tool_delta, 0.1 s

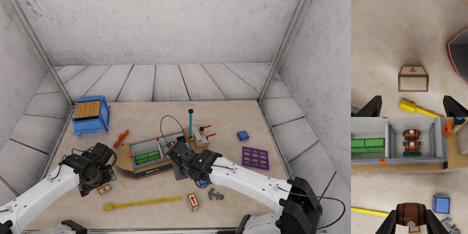R 29 722 372, -15 87 48, 97 3 26, 41. L -310 775 332, -15 96 23, 86 1 51, 80. Camera 865, 0 75 66, 100 1 0

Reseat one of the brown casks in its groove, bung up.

R521505505495475491490 L500500500500500500501
